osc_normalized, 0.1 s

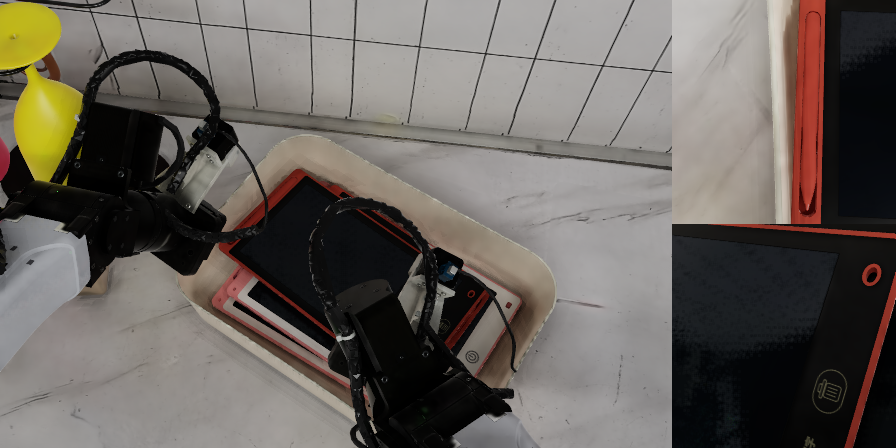R 455 10 47, 65 14 -75, -21 -91 -36, 44. L 542 209 77, 50 -28 -82, -48 -88 1, 3. Camera 160 24 766, 50 6 -86, 13 -99 1

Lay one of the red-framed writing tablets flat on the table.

[0.005, 0.005, 0.001, 0.026, 0.000, -0.060, 0.05, 0.000, 0.000, 0.000, 0.000, 0.000, 0.000, 1.00]
